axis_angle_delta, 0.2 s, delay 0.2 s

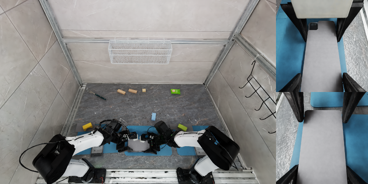R 169 -27 18, -4 72 -69, 100 3 -2, 77. L 168 67 45, -1 -68 -73, -100 -2 3, 69. Camera -133 31 891, 66 -1 -75, 1 -100 1

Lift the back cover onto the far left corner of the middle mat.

right position: 0.4 -0.3 -0.1; rotation: -0.61 -0.55 -0.56 1.4; gripper: 5.6
left position: 0.3 -0.4 0.4; rotation: -0.80 -0.54 -0.27 1.9; gripper: 5.6
